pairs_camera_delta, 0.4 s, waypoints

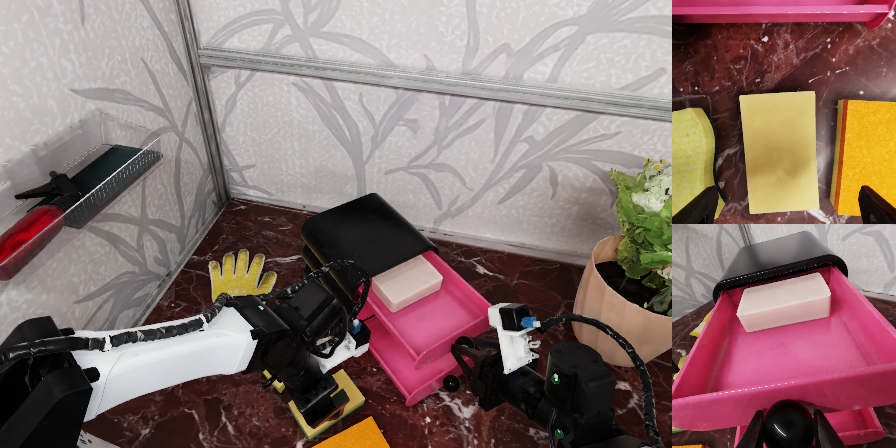R 204 196 699, -51 -30 80, 86 -17 49, 30. L -24 267 722, 30 59 75, 51 57 -65, 87. Camera 760, 0 -75 -66

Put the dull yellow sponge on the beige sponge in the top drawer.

R: position x=+0 y=+0 z=+0 rotation rx=+0.0 ry=+0.0 rz=-0.1 grip=-30 | L: position x=+5 y=+41 z=+48 rotation rx=+0.4 ry=-1.9 rz=-2.2 grip=+1
